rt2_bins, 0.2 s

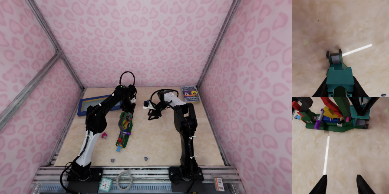R 361 -93 87, -24 66 -71, 96 5 -27, 49. L 400 57 81, -7 -9 -99, -33 -94 10, 36. Camera -114 -80 884, 64 1 -77, 0 -100 -2

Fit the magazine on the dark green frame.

0 128 128 128 128 128 128 123 127 129 125 134 129 133 255
